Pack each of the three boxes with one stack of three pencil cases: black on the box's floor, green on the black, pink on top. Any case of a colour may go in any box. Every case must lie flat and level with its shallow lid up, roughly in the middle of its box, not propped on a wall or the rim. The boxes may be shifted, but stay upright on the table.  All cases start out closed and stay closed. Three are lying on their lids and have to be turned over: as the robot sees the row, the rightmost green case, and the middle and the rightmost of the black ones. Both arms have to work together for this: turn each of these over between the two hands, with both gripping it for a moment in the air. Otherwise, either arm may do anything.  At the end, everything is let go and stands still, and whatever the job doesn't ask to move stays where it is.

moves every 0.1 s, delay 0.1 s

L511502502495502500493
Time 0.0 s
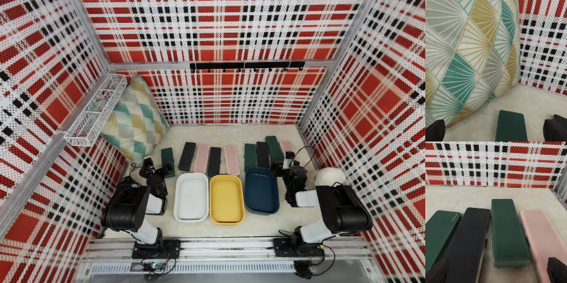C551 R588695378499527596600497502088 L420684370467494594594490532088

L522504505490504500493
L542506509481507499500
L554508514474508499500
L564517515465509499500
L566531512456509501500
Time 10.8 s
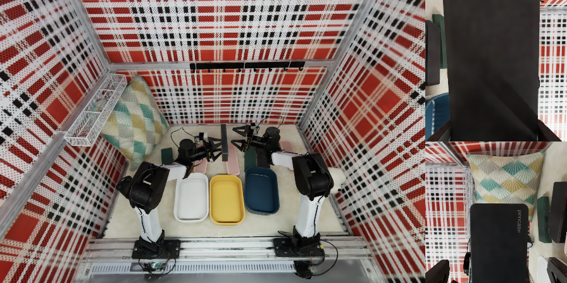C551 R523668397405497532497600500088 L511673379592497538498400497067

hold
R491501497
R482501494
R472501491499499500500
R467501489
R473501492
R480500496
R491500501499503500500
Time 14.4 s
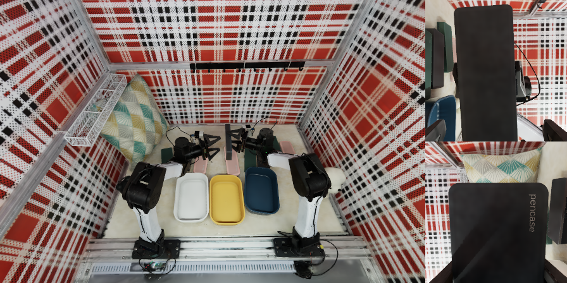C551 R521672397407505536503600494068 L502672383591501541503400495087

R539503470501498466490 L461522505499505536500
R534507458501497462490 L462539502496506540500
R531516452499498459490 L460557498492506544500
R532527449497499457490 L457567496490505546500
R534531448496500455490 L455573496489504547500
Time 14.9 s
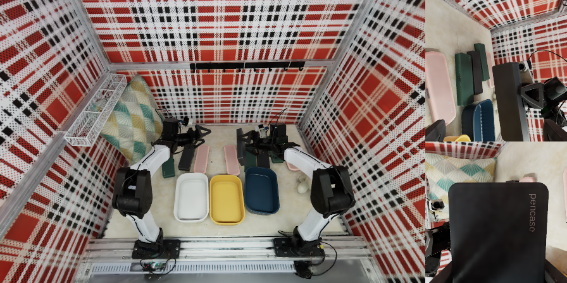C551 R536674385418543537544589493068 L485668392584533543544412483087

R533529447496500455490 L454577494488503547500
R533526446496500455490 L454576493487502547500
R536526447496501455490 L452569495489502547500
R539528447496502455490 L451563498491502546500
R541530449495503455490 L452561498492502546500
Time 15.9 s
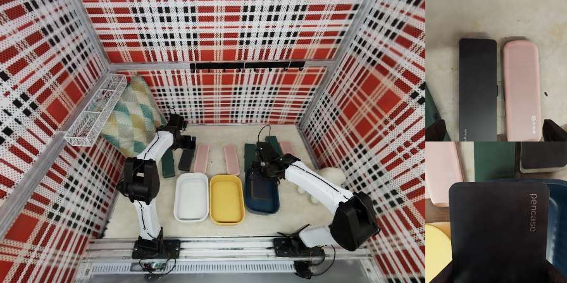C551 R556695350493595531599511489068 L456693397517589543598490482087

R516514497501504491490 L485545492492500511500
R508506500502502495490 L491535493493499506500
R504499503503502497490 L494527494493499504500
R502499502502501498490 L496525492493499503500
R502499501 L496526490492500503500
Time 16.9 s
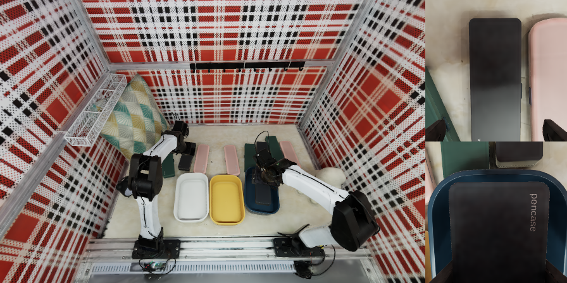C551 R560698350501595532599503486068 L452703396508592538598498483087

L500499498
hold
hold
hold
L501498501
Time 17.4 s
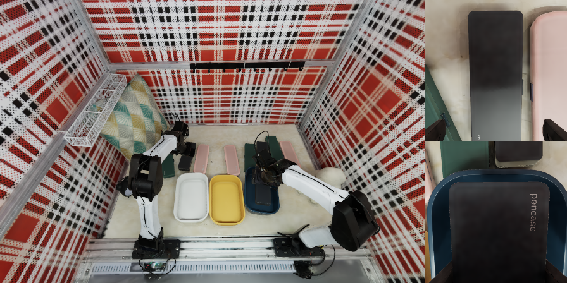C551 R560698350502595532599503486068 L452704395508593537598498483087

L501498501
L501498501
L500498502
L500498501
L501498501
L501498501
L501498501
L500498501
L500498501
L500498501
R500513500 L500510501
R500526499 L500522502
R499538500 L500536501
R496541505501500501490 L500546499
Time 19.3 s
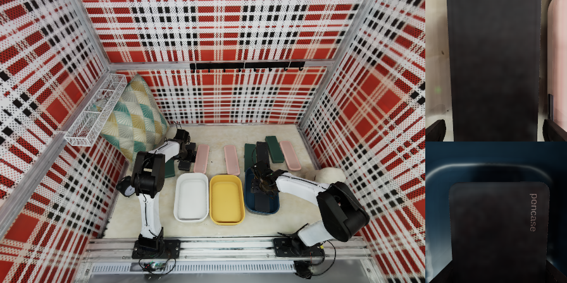C551 R561718347503596529599501486068 L452717395508592538598498482087

R494505509503500502490 L500509499
R496503507 L499509497
R497503505 L499510497
R498503504 L499510496
R498503503 L499508497
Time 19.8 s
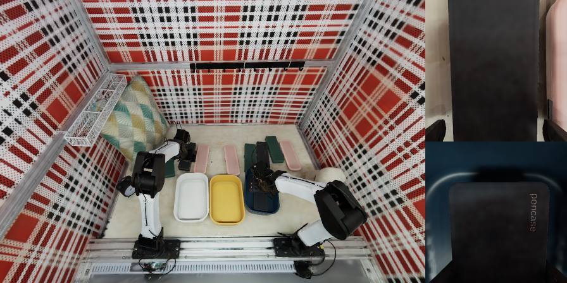C551 R560719348502595531599502486068 L452718396508592538598498482087

R498503503 L500504498499499500465
R499501502 L500500500500499500465
L500499500500499500482
L500499500500499500485
L500499500500499500485
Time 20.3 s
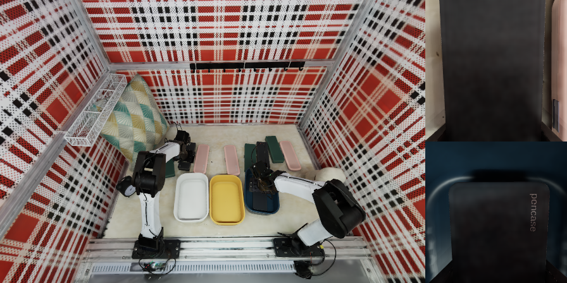C551 R560719349502595532599503486068 L452720395508593537598498482068

L500499500500500500485
R500501499499500500521
R500501499499500500521
R500501499499500500516
hold
hold
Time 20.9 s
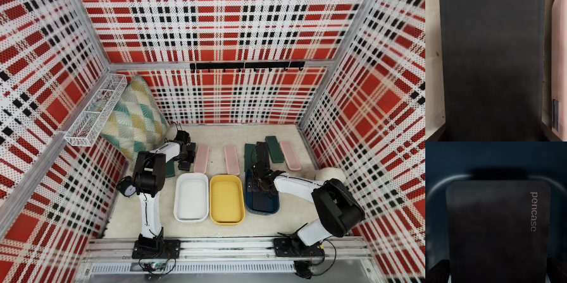C551 R560720349502595531599503486087 L452720395508593537598498482068

hold
L500480502
L501461504
R499480502 L508435497500499500490
R499461504 L516415491502498499490
R501437516503499501500 L531422466502496499490
R505423523504498501500 L545435445502496499490
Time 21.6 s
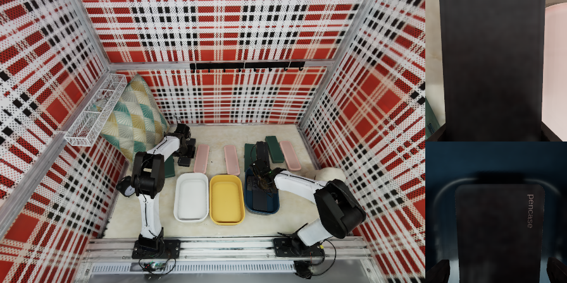C551 R558711351501595532599504486087 L456703394508593536599498484068

R518437540503496499500 L553459428501495500490
R529457551501494497500 L552480421499493500490
R536485562500492496500 L548491424499490501490
R535502568500489496500 L545490429500488500490
R532506573502488497500 L545486433502488499490
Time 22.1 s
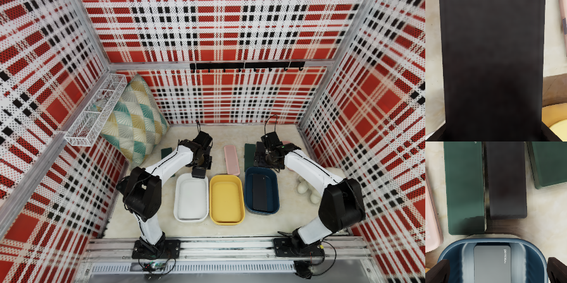C551 R570693375501593537599504486087 L481694363507594534598498483068

R529501580505487498500 L544485433503487499490
R527496586508487499500 L543486432504487499490
R527496587509487500500 L542488432503486500490
R528498585509488500500 L537496438503486500490
R529501582507489499500 L533502447503486500490
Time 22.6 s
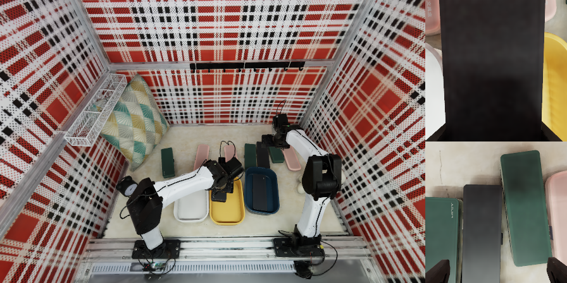C551 R584694409499590543600503495087 L504692332507594534599497487068

R526510572505489499500 L520513470503487500490
R523519562504490499500 L508521487503489501490
R513530535500492500500 L499513501504491500490
R505534516498494500500 L495507506504494500490
R499524502498495500500 L497501506504496500490
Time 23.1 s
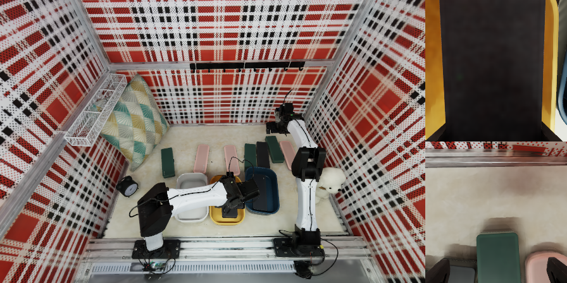C551 R595701432497588548600502502087 L511698322504594535600497496068

R496511502500496500500 L497499505503497501490
R496506504502497501500 L496498505503498501490
R497502506503497501500 L496498504503499502490
R497501506502498501500 L496498503503499502490
R498500505503498500500 L497499502
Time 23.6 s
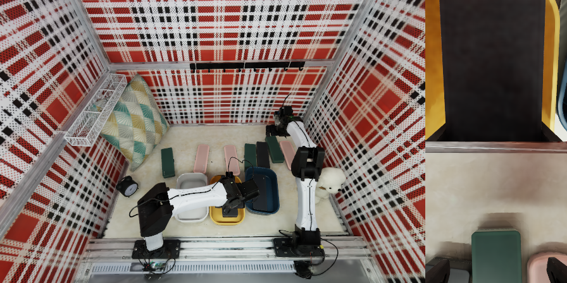C551 R594704432496589546600503504087 L511698323504593537600497497068

R498500505 L497499501
R499501504 L497500500
R499499502
R499498501
hold
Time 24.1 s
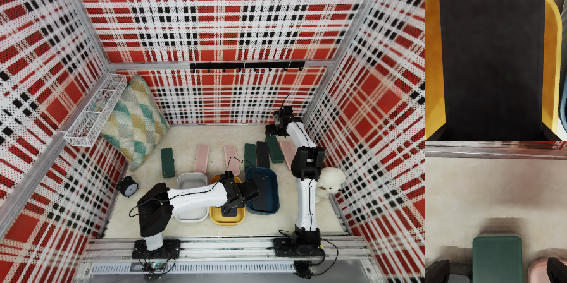C551 R594704433495587548600503505087 L510698324503592538600498498068

hold
hold
hold
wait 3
R499508501499500500500 L499513500
R499517502 L498526499
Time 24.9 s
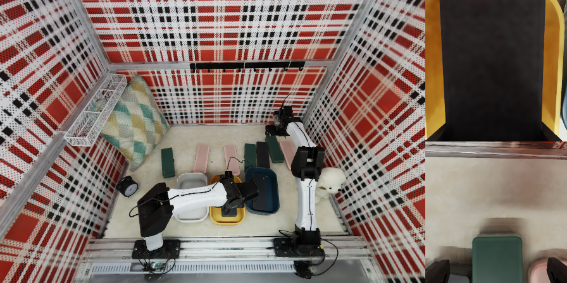C551 R594704433495588548600503505087 L510699323502592538600498498068

R499525503498500500500 L499538500500501500490
R499533503 L505542502
R499536503 L510539504501501497490
R499538502 L511534504501501496490
R499534502 L512524504501501496490
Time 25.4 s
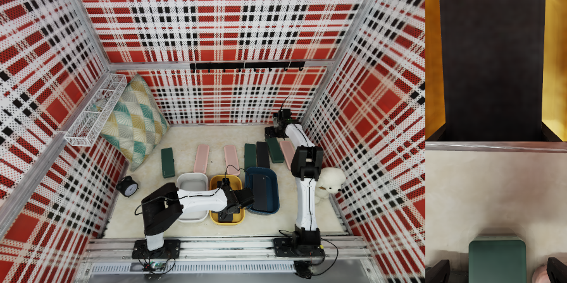C551 R594711433495588547600503505087 L506714322499593537600502498068

R499529503 L512517504501501495490
R499523503 L510510504501501496490
R499521503 L507507503
R499518503 L506504502
R499516502 L504504502
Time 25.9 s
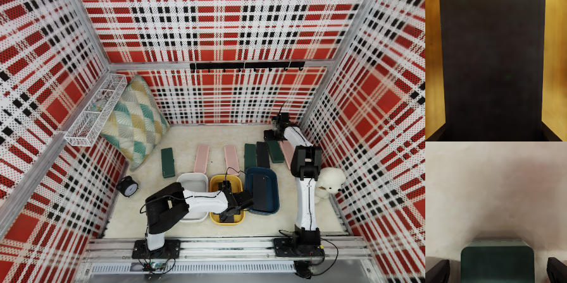C551 R594716433495588548600503505087 L508718323502592538600498498068

R499516501 L503504501
R499514500 L503504501
R499514500 L502504501
R499514500 L501502501
R499513499 L501500500500501500521
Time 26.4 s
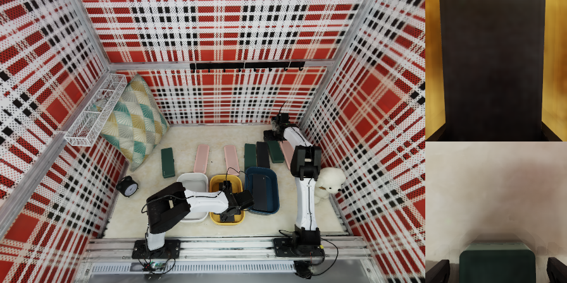C551 R594718434495588548600503506087 L509719323502592538600498498068

R499508499 L501500500500500500520
L501500499500500500515
hold
hold
R501498501
R501498501500500500465
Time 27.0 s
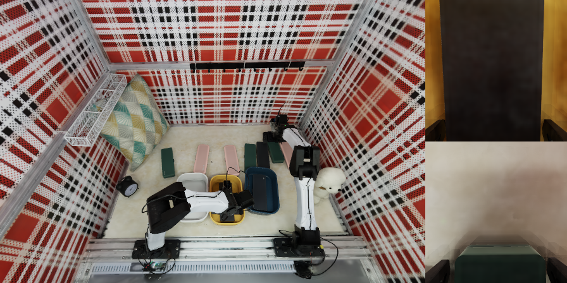C551 R594720433495588546600503506087 L509719323503592538600498497086

R501498501500500500465
R501498501500500500481
R501498501500500500486
R501498501500500500486
R501499500500500500486
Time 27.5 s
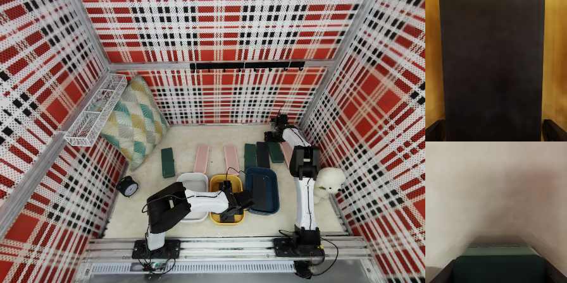C551 R594720434495588547600503506068 L509719323502592538600498497086

L501480501
L503462502
R501481500 L505441508500500489500
R501462502 L504427512500500478500
R493437503502500510490 L497425521500501468500
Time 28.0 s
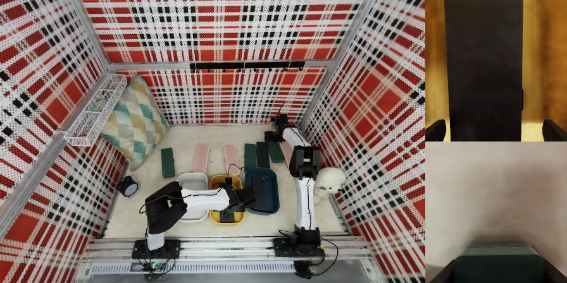C551 R594716434495588547600503506068 L511708325509592538600491498086

R485424499503500521490 L494432530500502462500
R463435484497500533490 L492450538500504460500
R446448473492499540490 L498460543500506458500
R429468463488499545490 L503463548502508455500
R417471459489499547490 L507459550505510452500
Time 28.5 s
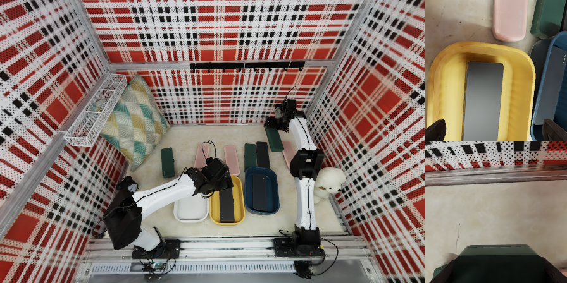C551 R582694434467581548594535505068 L502692343545580539585449508086

R408457460495499548490 L508453552508511450500
R405437473505500549490 L509447552510511448500
R407428481511502549490 L509445553511511448500
R411429483511503550490 L506449551510511449500
R414432483510503550490 L504449546511510452500
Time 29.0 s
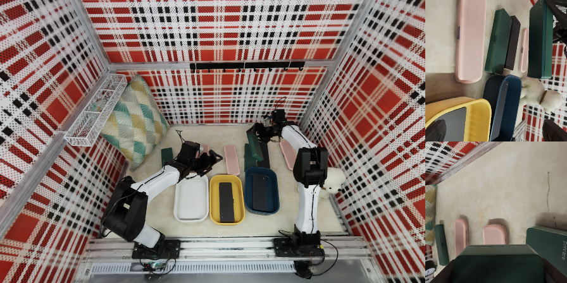C551 R548690416430559540562578494068 L499686368579544542545411509086

R415431483510502551490 L502446542512510454500
R421429484511502548490 L502446529513509462500
R428426483511502547490 L501448519513508469500
R445426486512502540490 L503450507514508479500
R461431489512503533490 L504454500514507486500
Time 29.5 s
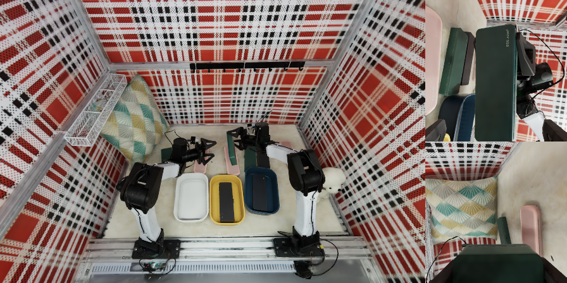C551 R516682407412519543516598491068 L500681383590508542505400508086

R483445497511504522490 L503464496512506492500
R498463500508504514490 L502473496510504495500
R505477502506503508490 L501478496509503497500
R505485500505503505490 L501480497509503497500
R505489500504502504490 L501482497508503498500
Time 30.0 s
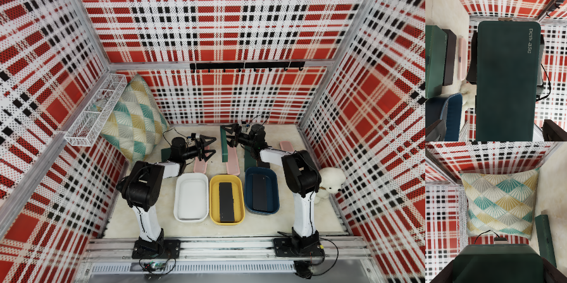C551 R510670406410501545499600497068 L501676383592501540500400503086

R505491500504502503490 L500486498506502498500
R504491500504502502490 L499491499504501499500
R502492499503501501490 L499495499
R501494499 L499498500
R501494499
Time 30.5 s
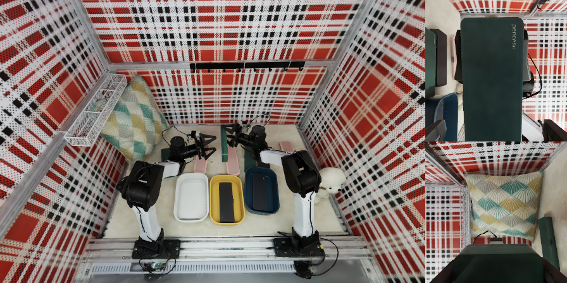C551 R511669406411498546497600499068 L501673383593497538498400497086

R501495499
R500495499
R500496499
R501495499
R501495499
R500496499
R500497499
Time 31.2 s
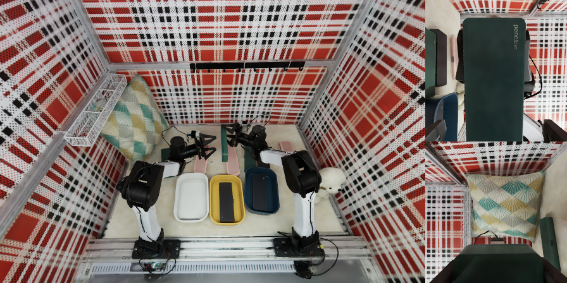C551 R511668406411497546497600500068 L501673383593497538498400497086

hold
hold
R500502500
R500502500
R500502500
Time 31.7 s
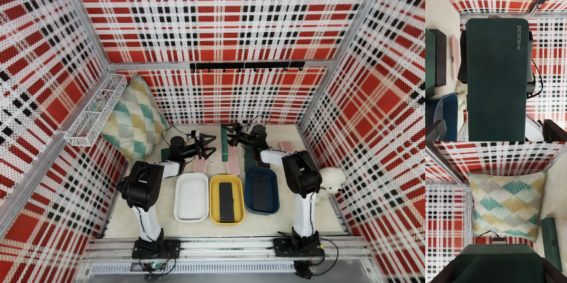C551 R511668406411497546497600501068 L501673383593497538498400497086

hold
hold
hold
hold
hold
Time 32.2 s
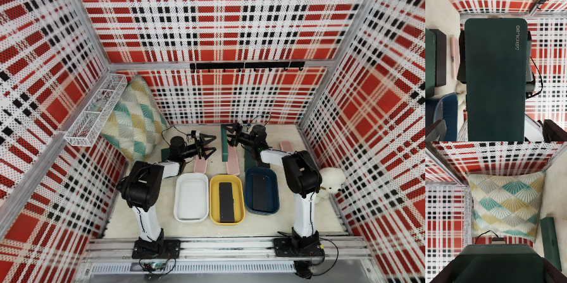C551 R511668406411497546497600500068 L501673383593497538498400498086

L509499497
L518499495500499499500
L526498492
L532498490
L527498492
L520498495
L510498499500497499500
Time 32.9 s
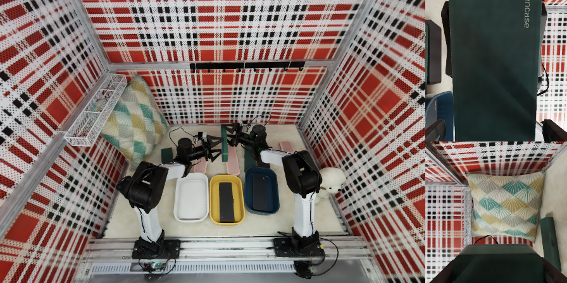C551 R511668406411497546497600500068 L511673379593497537498400498086

L505498501
L503498501
L503498499
L503499499
L503499498
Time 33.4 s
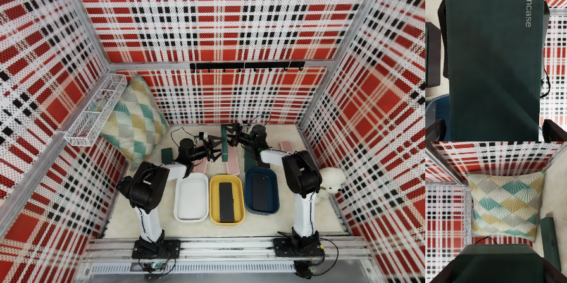C551 R511668406411497546497600500068 L512673380592497539498400497086

L503499498500500499465
L502499498500500499465
L501499499500500500482
L500499499500500500485
L500499499500500500485
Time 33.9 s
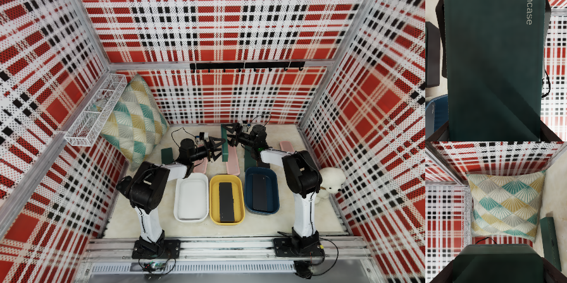C551 R511668406411497546497600500068 L512672380592497539498400497068

L500499499500500500485
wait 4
R500501500500500500521
R500500500500500500521
R500501501500500500516
L500503500
L500505501
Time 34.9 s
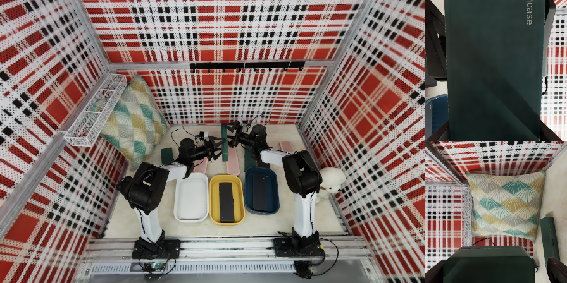C551 R511668406411497546497600500087 L512671379592496539497400497068

L500505501
L500505501
L500505501
R511501504 L489505504
R522501507 L478505508
R536503510499501492494 L467508503499500509490
R543506511498500483494 L459511498500500517490
R545510509495498473500 L474515475499502528490
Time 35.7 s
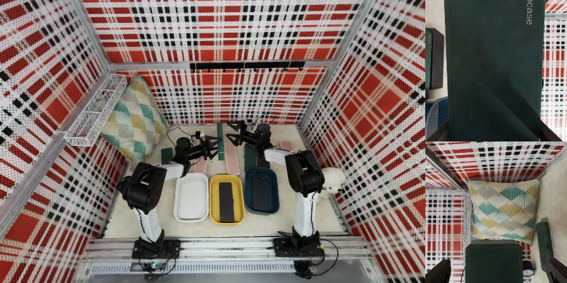C551 R522670410413503549503600499082 L504673382591503542504400498068

R544511508495497466500 L491519455500504535490
R543521504493496462500 L506527443498504540490
R544536499489496459500 L512538442496503543490
R545550496485497457500 L509544446494500545490
R548561496483498456500 L504542450495498547490
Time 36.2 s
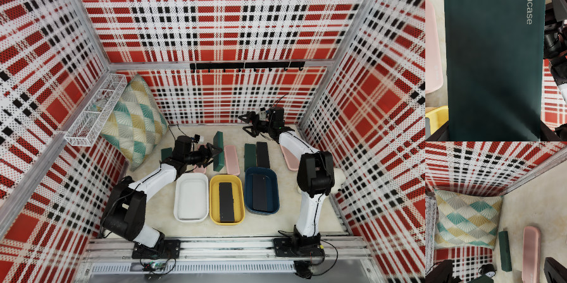C551 R540665418422536552544590502082 L504676362584539538544410495068

R550573497480499455500 L500536452498497547490
R553577495478500455500 L498530453500496546490
R554572494479501455500 L495527455500495546490
R556564493481501455500 L493526456500494546490
R556560493483501456500 L492528460500493547490
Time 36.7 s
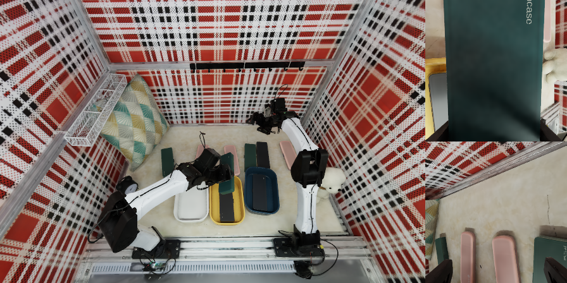C551 R558679424454575547583556493082 L511683340555576535582444492068

R556559494484501456500 L490535461500491548490
R550560492484502459500 L484541467500491546490
R544560491485502461500 L480540473501491543490
R532556488486502472500 L476534487502491531490
R519549489488501482500 L477529496502492520490
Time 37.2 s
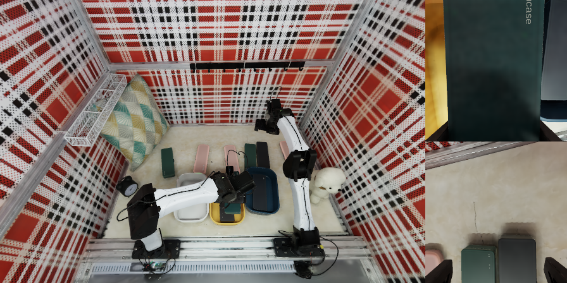C551 R576694426494592540598513487082 L514694324515592536599487492068

R508537491491500491500 L479517502502493512490
R502528494493500495500 L482512503502495509490
R499524495494500497500 L485508503501496508490
R498521495494500498500 L486508502501497508490
R498521495495500498500 L486508502500497508490
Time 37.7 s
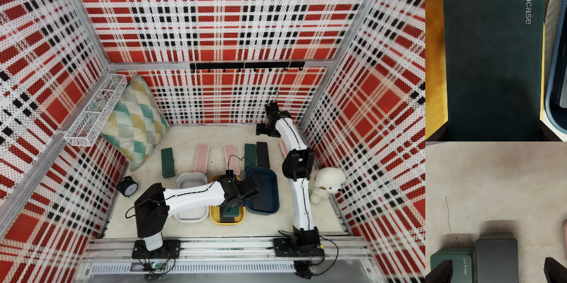C551 R578698424500593536599505487082 L512696324510592538600491496068

R497521495495500498500 L486508502500498508490
R498518495495500499500 L488508501500498507490
R498512497496500499500 L491505500500499506490
R499507497 L493503500500499504490
R500499498 L496501500
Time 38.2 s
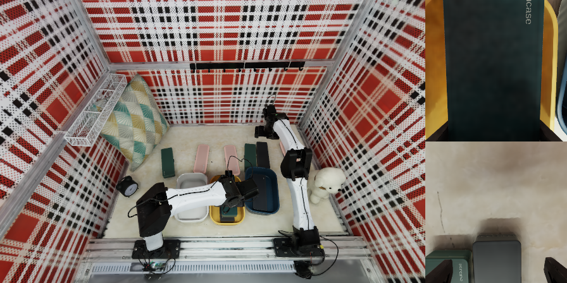C551 R577705424501595532599503487082 L510698324503592538600497498068

R500494498
R500493499
R500496499
R500497499
R500497500
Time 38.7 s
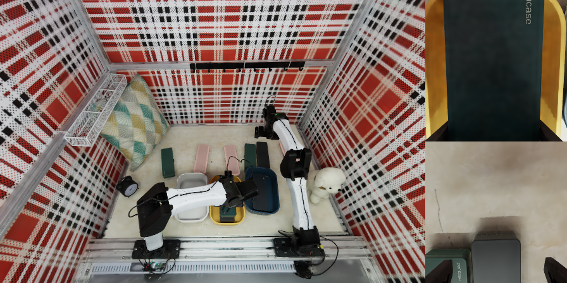C551 R577704423501595531599503487082 L509698324502592538600499498068

R500497500
R500497500
R500497500
R500497500
R500497500
R500497500
R500497500
R500497500
R500497500
R500497500
R500506500 L501509501
R500515499500500501500 L500518502
R500522501 L499527501
R500523506502500501500 L496534500
R499519509504500501500 L498531499
R499516510504500501500 L500526500
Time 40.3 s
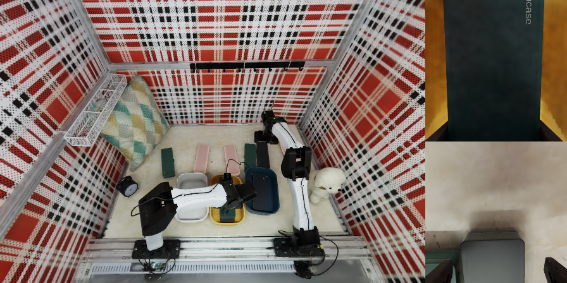C551 R578714420502596527599502487082 L508706324501592538600499498068

R499514509504500501500 L502519501
R499511510504500501500 L501515501
R499511507504500501500 L500510500
R499509506503500501500 L498508499
R500507505 L497506499
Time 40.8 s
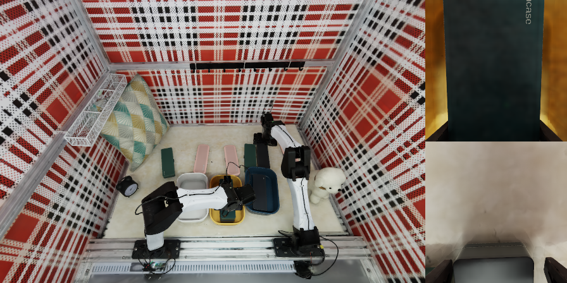C551 R578719421502596528599502487082 L510710325503592539600497499068

R499501506 L496506498
R500500506 L496506498
R499501505 L495506498
R500501504 L496505498
R500501504 L497503499
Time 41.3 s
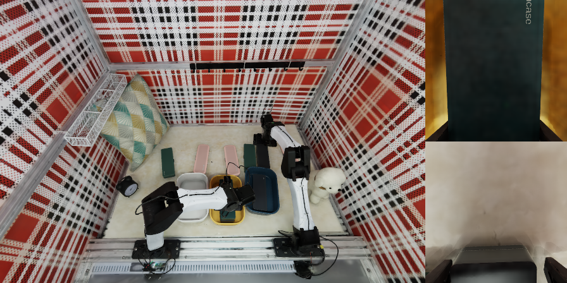C551 R578719422502596529599502487082 L509711325503592539600498499068

R500501503 L499501499499501501520
R500501502 L500500499499501501520
R500502501 L500500499499501501515
R500502500
R500502500
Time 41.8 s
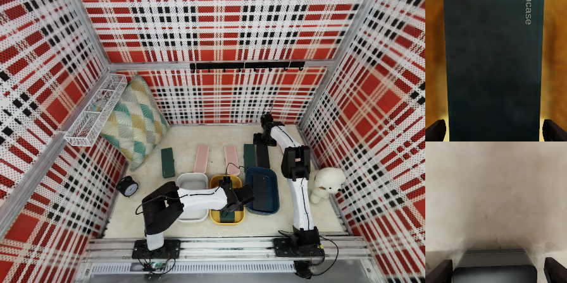C551 R578719423502595531599503487082 L509712325502592538600498498087

R501502500
R501502500499500500471
R501502500500500500471
R500502500500500500484 L502499500
R500502500500500500486 L502499500
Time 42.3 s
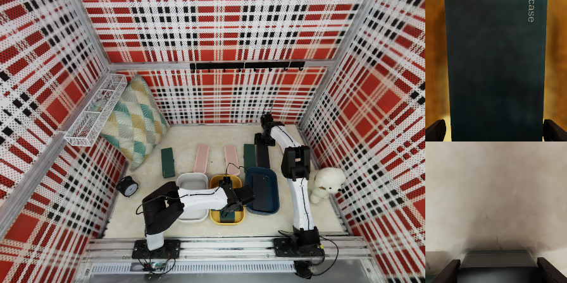C551 R577719423501595531599503487067 L508712324502593538600499498087

R500502500500500500486
R501502499500500500486
L503481502
R500502499 L505462503
R500483501 L504446512501500489500
R500463503 L498441518501500480500
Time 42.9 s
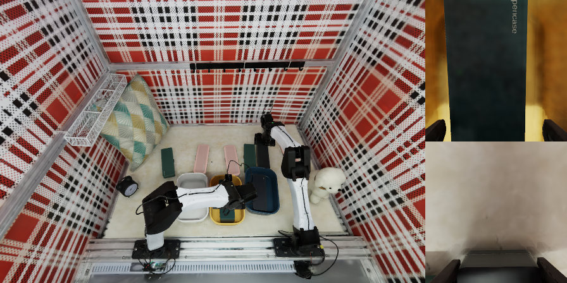C551 R577719423501595531599503487067 L512704326505592538600496498087

R494441504502499510490 L488446529500500470500
R488432501504498520490 L489451537501502463500
R474445486499496531490 L494463542501504459500
R462452478496495538490 L501469544502506456500
R444450475496494543490 L507468546504508453500
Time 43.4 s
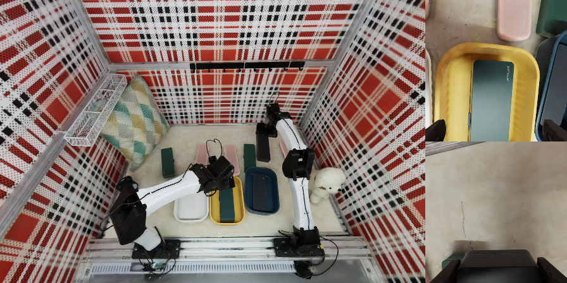C551 R573700426479591536596526489067 L502691343537585538590458506087

R432443476498494546490 L509463547506509451500
R423443475500493547490 L511456548509509449500
R419446479503494548490 L511450548511509448500
R417448482506494549490 L510450547511509448500
R418445486509495550490 L507453547510509449500
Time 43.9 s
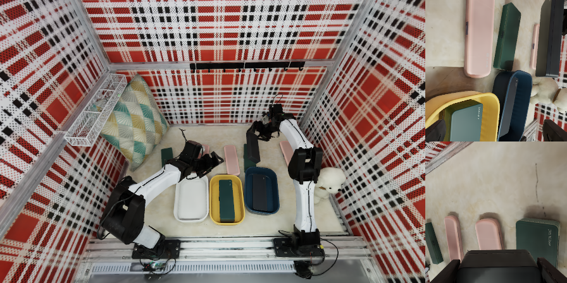C551 R547690414431566530566574487067 L499685367577548542550413507087

R420439490511495550490 L505454542509509452500
R423433493513496550490 L503451538510508454500
R428429494514496548490 L503451525511508462500
R434428493514496546490 L503453515512507470500
R448431494514496539490 L503457503512506480500
